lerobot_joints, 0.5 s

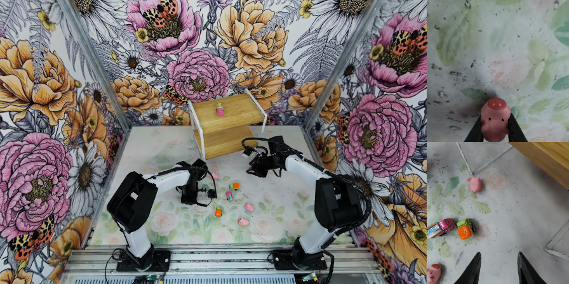R joints 11 98 65 -30 -31 -45, 367 -145 112, 28 57 -77, 90 -44 0, 44. L joints -35 102 63 -53 0 58, 240 137 35, -4 3 -100, -100 4 4, 23. Camera -126 42 893, 64 -1 -77, -1 -100 1
{"right_j1.pos": 11.1, "right_j2.pos": 97.7, "right_j3.pos": 64.9, "right_j4.pos": -30.3, "right_j5.pos": -30.7, "right_j6.pos": -45.2, "right_grip.pos": 49, "left_j1.pos": -34.5, "left_j2.pos": 102.1, "left_j3.pos": 62.6, "left_j4.pos": -53.0, "left_j5.pos": 0.3, "left_j6.pos": 57.7, "left_grip.pos": 25}

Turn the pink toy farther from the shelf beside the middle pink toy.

{"right_j1.pos": 11.1, "right_j2.pos": 97.7, "right_j3.pos": 64.9, "right_j4.pos": -30.3, "right_j5.pos": -30.7, "right_j6.pos": -45.2, "right_grip.pos": 48, "left_j1.pos": -32.9, "left_j2.pos": 100.5, "left_j3.pos": 62.6, "left_j4.pos": -52.4, "left_j5.pos": 0.0, "left_j6.pos": 63.2, "left_grip.pos": 20}
